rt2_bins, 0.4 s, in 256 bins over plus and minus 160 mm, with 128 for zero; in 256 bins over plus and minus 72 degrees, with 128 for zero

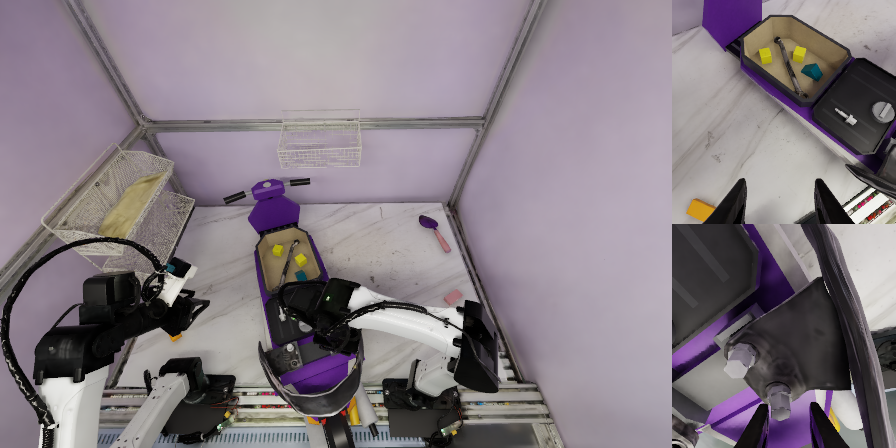R 77 -84 149, -1 -3 -100, -22 -97 3, 29. L 136 246 273, 64 -35 -68, -48 -88 -1, 41. Camera -142 -89 869, 65 2 -76, 2 -100 -1

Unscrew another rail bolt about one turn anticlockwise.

0 128 128 127 128 128 128 174 128 128 128 128 128 128 139
